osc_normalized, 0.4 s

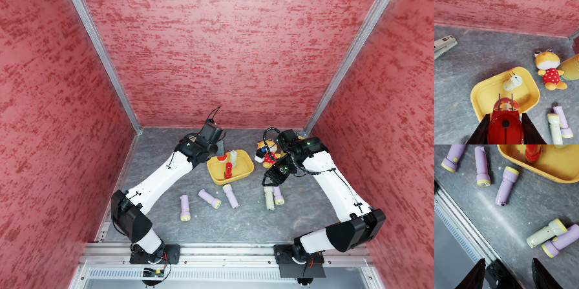R 231 -160 239, -1 38 -93, 72 -64 -27, 47. L 374 48 280, 67 -29 -68, -14 -95 27, 31. Camera -114 61 901, 63 -2 -78, 0 -100 2

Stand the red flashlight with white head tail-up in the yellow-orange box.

[-0.007, -0.044, -0.238, -0.237, 0.101, -0.374, -0.02, 0.146, 0.000, -0.162, 0.220, -0.007, -0.392, 1.00]
